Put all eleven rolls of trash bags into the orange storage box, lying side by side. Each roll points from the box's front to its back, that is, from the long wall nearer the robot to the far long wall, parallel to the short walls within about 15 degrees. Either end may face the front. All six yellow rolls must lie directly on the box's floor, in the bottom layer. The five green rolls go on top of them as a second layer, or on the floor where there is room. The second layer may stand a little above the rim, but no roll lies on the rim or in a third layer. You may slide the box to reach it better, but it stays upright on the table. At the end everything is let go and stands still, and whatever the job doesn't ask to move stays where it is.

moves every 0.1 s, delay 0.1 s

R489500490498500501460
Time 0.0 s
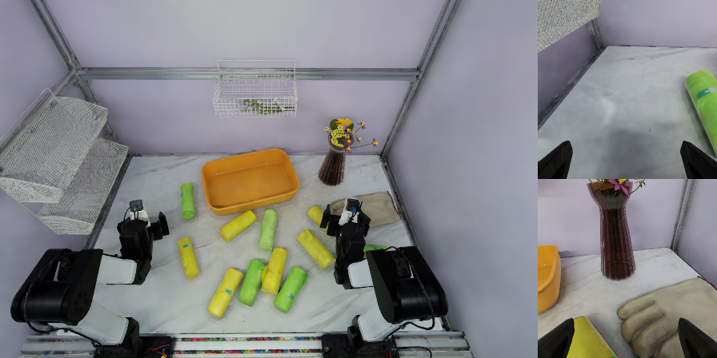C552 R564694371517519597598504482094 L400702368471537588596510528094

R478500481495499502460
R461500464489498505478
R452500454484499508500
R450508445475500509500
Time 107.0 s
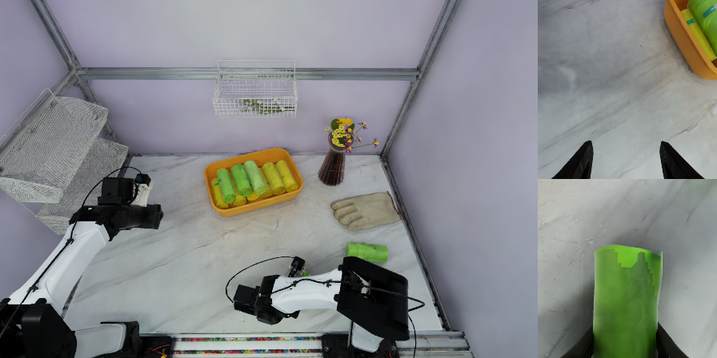C552 R518715313530582549587497451041 L414683358504583555600501492058

R497420535503489501490
R500429553503485498490
R501452570504480496490
R495466580505475496490
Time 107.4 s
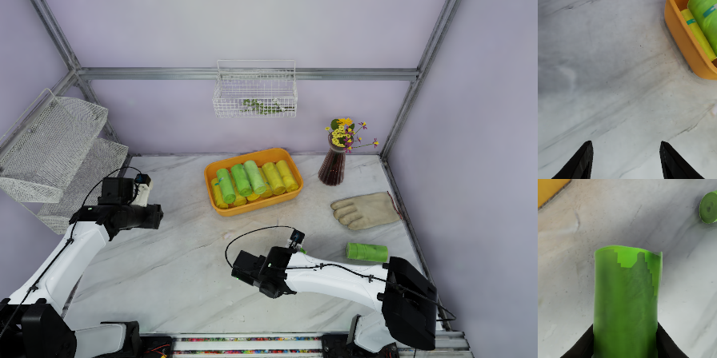C552 R516694324522583551590503456041 L414683358504583555600501492058

R485477586506470499490
R474481591507467503490
R466485595509465505490
R464485597510465506490
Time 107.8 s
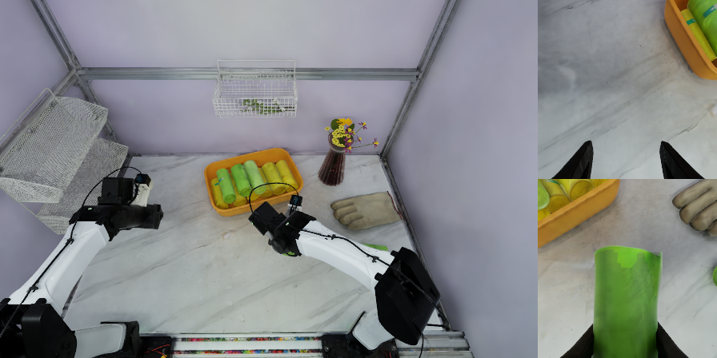C552 R518692351514584553597498478041 L414683358504583555600501492058

R462482599512465508490
R462477601513466509490
R463475599513468509490
R465474595513470509490
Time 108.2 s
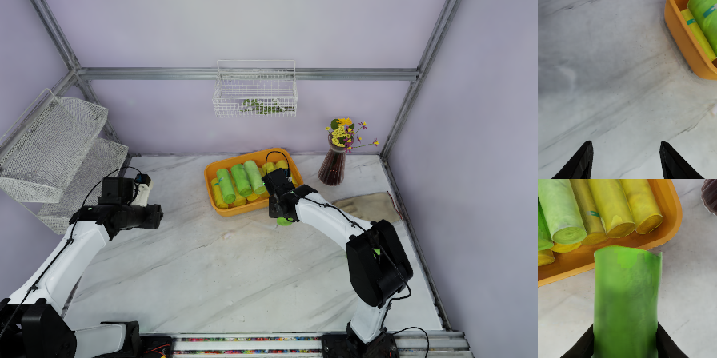C552 R514694376499584554600501501041 L414683358504583555600501492058

R468475584513475508490
R472476573512479507490
R476481561509483506490
R479487554507486505490
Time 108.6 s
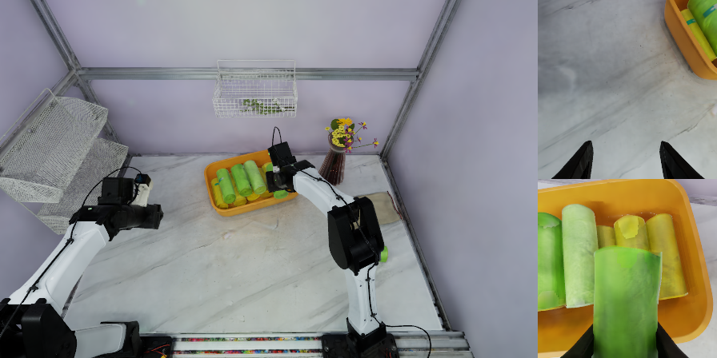C552 R509694401484581556598505521041 L414683358504583555600501492058

R485503537502491503490
R489517523499494501490
R492522510497496500490
R492518507498497501490
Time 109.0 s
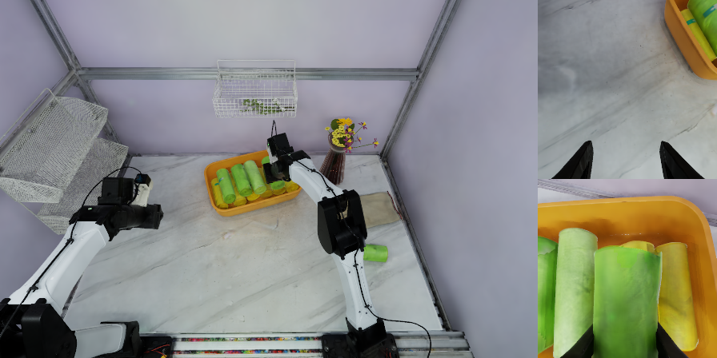C552 R506700411480583552596505528041 L414683358504583555600501492058

R492508509501497502490
R491499512504498504490
R492497511504498504490
R492496510504498504490
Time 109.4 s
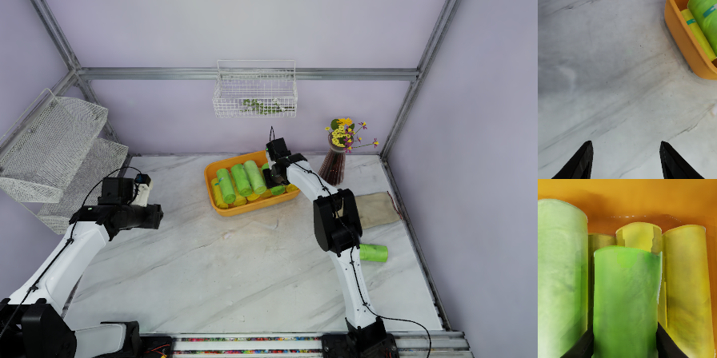C552 R506706410481586548596504529041 L414683358504583555600501492058

R493496510505499504490
R493496510504499504490
R493496510504499504490
R493496509504499504490
R494495509504499503490
R496495507503499502490
